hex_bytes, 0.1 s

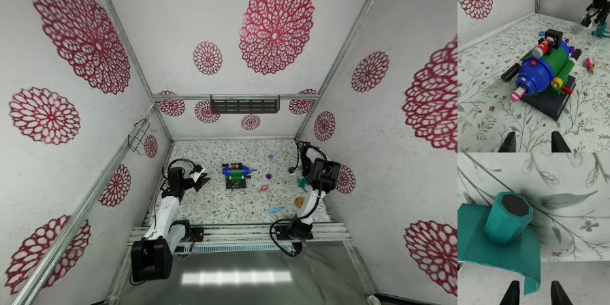R 555 822 470, 40 88 -26, 34 12 93, 26. L -130 691 398, 75 37 55, 59 0 -81, 30. Camera 878, 0 76 65, 100 0 0

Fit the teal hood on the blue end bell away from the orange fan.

7FF7FB82A80780B7FFBB1800800800800800800AD3
